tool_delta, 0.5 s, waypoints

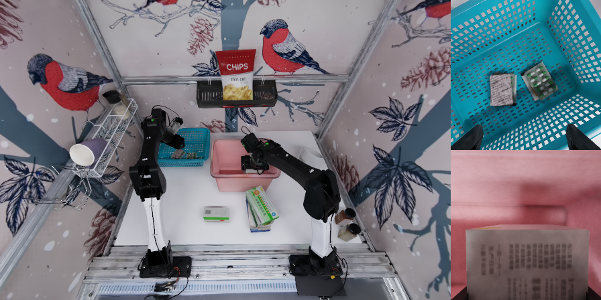R 134 751 535, -1 92 39, 100 1 2, 76. L -263 718 662, 21 89 41, 88 1 -47, 77. Camera 886, 0 76 65, 100 0 0

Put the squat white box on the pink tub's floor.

R496500537501502499495 L500500500500500500499
